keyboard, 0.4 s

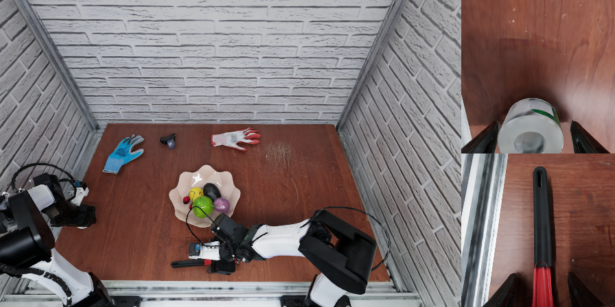R -56 855 250, -57 82 -5, -7 1 100, 48. L -512 850 383, 0 99 16, 100 0 1, 72. Camera 870, 1 77 63, 100 -1 0

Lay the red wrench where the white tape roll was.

R> i1 x43 L> a1
